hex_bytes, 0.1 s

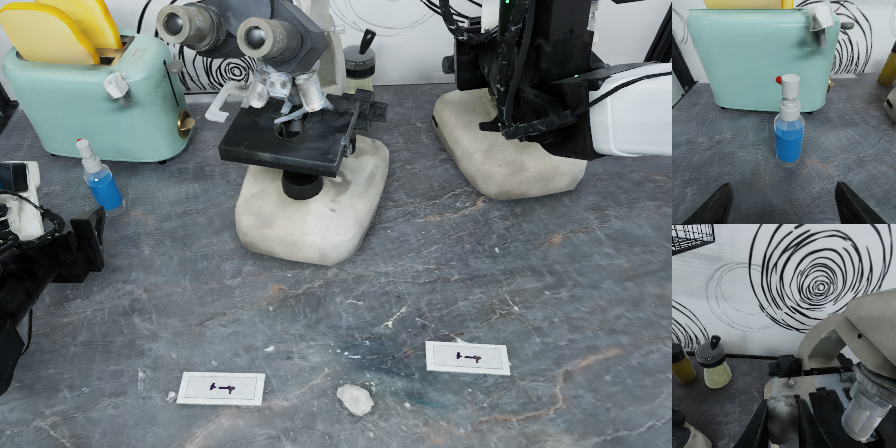R 172 311 572, 2 22 97, 99 -13 1, 23. L -341 477 440, 4 23 97, 100 -1 -4, 72. Camera 553, -1 75 66, 100 2 0

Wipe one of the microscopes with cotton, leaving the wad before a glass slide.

8047FF7FF800800800D668008008008008008003D1
